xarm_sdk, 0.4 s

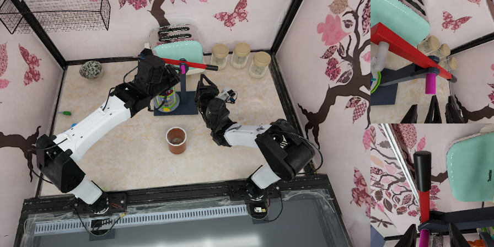R 391 -129 239, 99 12 5, 3 23 -97, 40. L 385 -29 302, 73 -50 -47, -2 -70 72, 31. Camera -133 -28 915, 45 -3 -89, -8 -100 -1
right.set_servo_cartesian([390.6, -129.3, 239.1, -86.8, 12.7, -82.5])
right.set_gripper_position(351)
left.set_servo_cartesian([384.6, -29.2, 301.7, 123.0, -31.2, 36.9])
left.set_gripper_position(272)

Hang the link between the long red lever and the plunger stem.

right.set_servo_cartesian([386.1, -129.5, 251.0, -85.5, 13.1, -82.2])
right.set_gripper_position(355)
left.set_servo_cartesian([373.2, -25.5, 300.9, 124.4, -30.8, 35.5])
left.set_gripper_position(280)
